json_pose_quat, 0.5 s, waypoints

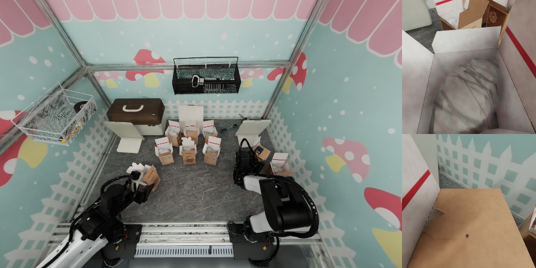R 343 -397 91, 62 -71 -33, -74 -67 5, 69. L 202 201 95, 77 -37 -52, -43 -90 0, 71. Camera -55 -76 795, 63 0 -77, 0 -100 0
{"right": {"position": [0.343, -0.397, 0.091], "rotation": [0.254, 0.751, -0.319, 0.519], "gripper": 0.069}, "left": {"position": [0.202, 0.201, 0.095], "rotation": [0.107, 0.850, -0.192, 0.479], "gripper": 0.071}}

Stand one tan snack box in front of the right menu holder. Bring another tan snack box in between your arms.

{"right": {"position": [0.377, -0.451, 0.088], "rotation": [0.359, 0.680, -0.440, 0.463], "gripper": 0.063}, "left": {"position": [0.201, 0.152, 0.124], "rotation": [0.197, 0.778, -0.341, 0.490], "gripper": 0.060}}
